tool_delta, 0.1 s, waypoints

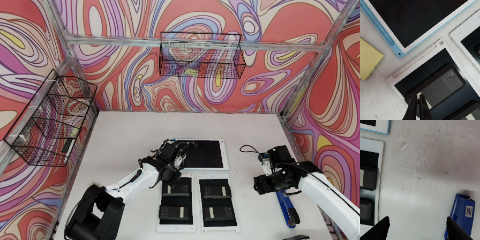R 368 778 337, -4 97 23, 98 -1 19, 75. L -12 811 392, 23 92 33, 80 1 -59, 2. Camera 894, 2 75 66, 100 -3 0

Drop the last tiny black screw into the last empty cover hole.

R500500500500500500501 L438564478495460515498
